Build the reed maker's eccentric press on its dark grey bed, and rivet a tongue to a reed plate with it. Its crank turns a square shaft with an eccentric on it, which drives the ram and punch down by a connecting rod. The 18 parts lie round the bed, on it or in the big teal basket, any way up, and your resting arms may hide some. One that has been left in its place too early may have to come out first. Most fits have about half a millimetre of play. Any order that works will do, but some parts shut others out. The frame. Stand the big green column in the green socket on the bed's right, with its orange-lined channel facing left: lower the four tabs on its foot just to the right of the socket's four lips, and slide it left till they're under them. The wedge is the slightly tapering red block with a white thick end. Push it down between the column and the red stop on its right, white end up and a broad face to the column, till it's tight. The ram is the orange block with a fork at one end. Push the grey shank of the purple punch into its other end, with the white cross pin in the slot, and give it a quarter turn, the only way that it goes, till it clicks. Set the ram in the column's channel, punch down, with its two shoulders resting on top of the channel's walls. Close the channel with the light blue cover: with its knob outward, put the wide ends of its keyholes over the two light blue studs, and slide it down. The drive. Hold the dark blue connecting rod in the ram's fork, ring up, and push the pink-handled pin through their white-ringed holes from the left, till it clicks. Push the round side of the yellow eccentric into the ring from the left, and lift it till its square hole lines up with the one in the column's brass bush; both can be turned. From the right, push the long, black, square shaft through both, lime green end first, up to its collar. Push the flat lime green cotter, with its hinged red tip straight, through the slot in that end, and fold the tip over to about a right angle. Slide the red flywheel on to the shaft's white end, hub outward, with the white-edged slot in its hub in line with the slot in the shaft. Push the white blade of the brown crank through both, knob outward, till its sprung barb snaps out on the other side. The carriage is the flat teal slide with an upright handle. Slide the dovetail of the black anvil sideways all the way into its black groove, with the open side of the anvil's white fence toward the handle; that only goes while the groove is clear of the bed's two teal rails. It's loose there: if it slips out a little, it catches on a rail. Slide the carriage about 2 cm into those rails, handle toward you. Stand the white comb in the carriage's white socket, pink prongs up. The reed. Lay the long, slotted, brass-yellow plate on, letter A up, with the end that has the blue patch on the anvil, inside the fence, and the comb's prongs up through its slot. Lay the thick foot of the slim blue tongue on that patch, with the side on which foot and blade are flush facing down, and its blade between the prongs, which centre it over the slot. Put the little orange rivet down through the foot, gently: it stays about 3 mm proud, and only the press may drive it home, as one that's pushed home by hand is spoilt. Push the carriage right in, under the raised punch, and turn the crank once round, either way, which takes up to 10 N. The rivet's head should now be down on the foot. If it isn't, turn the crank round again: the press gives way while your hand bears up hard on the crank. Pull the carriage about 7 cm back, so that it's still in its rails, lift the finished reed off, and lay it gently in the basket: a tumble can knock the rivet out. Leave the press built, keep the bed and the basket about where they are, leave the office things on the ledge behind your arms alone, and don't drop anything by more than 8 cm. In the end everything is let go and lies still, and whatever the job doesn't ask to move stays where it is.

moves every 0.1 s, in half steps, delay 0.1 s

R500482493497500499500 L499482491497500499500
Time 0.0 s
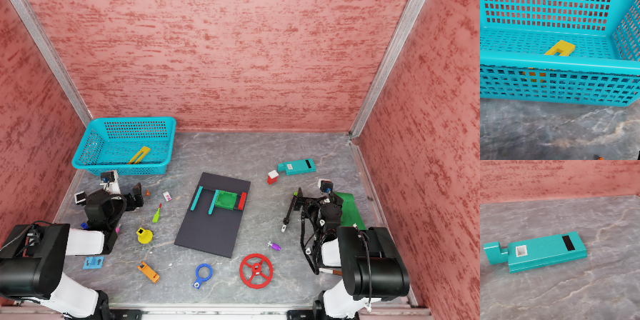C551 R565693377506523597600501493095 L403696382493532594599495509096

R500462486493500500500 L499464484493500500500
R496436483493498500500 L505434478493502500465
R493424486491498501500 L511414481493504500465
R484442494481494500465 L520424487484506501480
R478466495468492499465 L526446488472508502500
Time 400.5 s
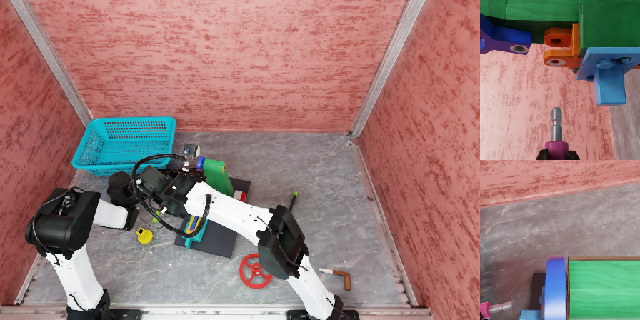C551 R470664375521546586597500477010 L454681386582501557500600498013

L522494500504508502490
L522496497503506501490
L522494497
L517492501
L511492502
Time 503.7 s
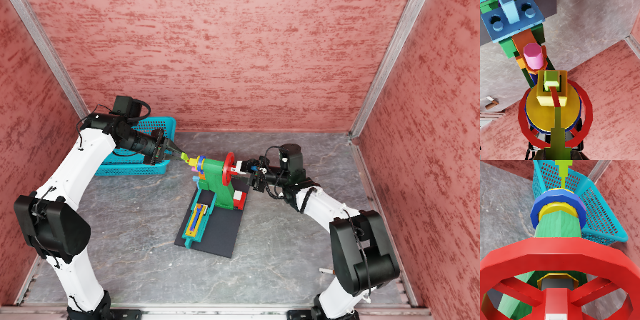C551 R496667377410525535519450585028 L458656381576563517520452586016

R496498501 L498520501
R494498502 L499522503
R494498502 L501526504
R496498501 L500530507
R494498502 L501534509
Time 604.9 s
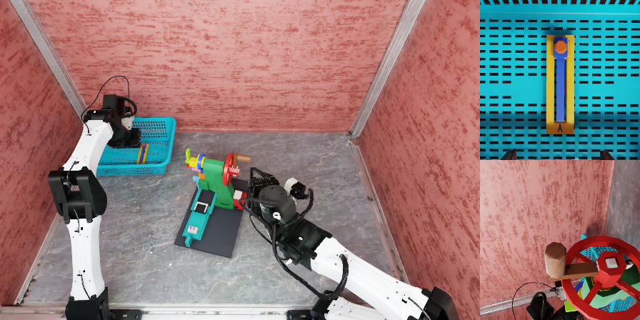C551 R509649360471523593495597475036 L400686421497590543600501505050

L495438456509500499500
L495458477509500499500
L497472478506500498500
L497462481509500499500
L495448482513500501500
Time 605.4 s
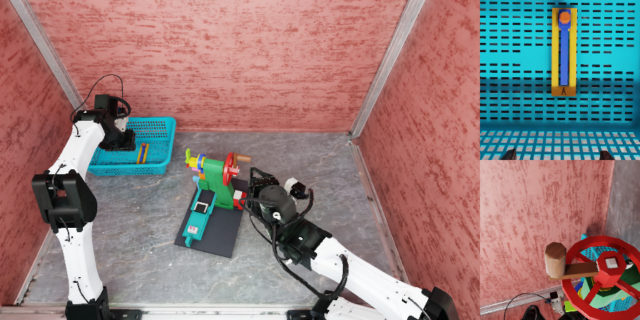C551 R509649360471523593495597475036 L400685414497591540600501505050

L496442486514500500500
L496444493514500500500
L496452498514500500500
L496458498512500499500
L496458498512500499500
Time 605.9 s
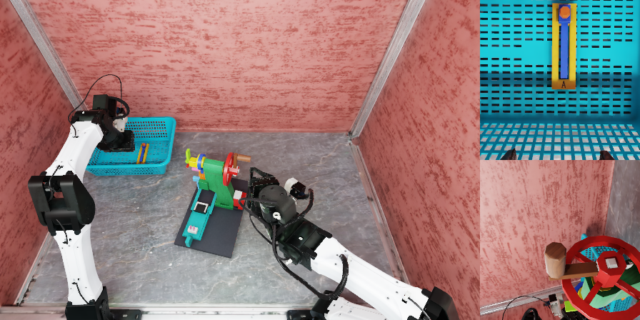C551 R509649360471523593495597475036 L400682413497591542600501505050

L496458498512500499500
L496462498512500499500
L499472498510500501500
L501486502
L502502503
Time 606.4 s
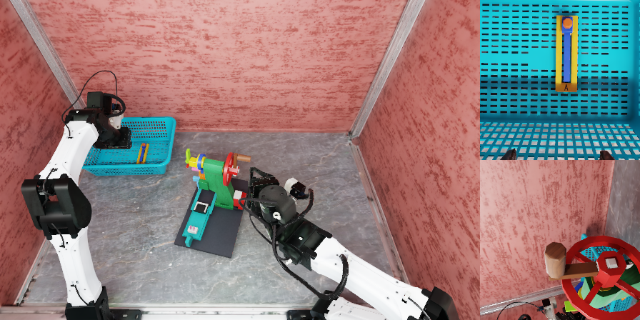C551 R509649360471523593495597475036 L399676412496588547600501506050

L502510503
L503512501
L503512501
L503512501
L503508501
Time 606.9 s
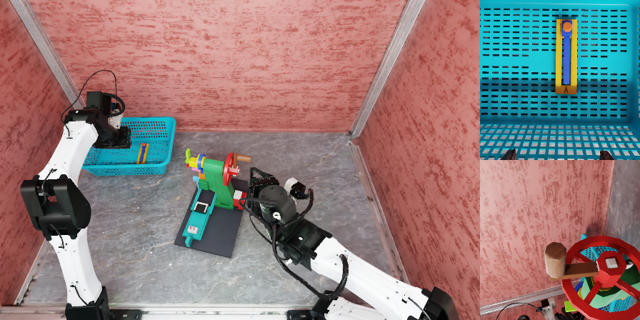C551 R509649360471523593495597475036 L399676412496588548600501505050

L503508501
L503508501
L503508501
L501508502
L500508500
L500506500
L500508500
L500506500
L500506500
L500506500
L500504500
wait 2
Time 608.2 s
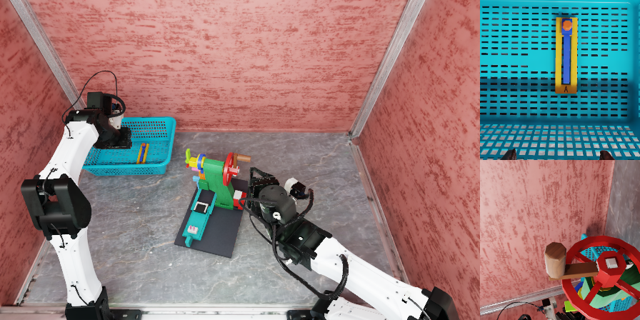C551 R509649360471523593495597475036 L399677412496588547600501505050

hold
hold
hold
hold
hold
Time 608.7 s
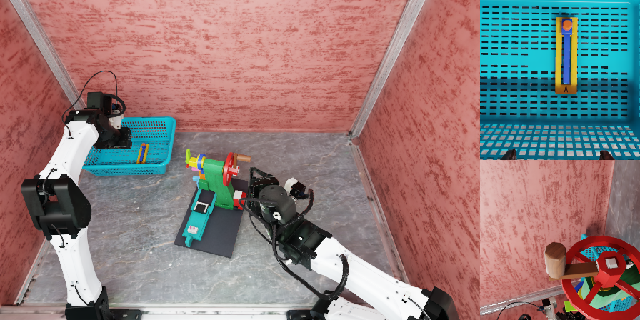C551 R509649360471523593495597475036 L399677412496588547600501505050

done
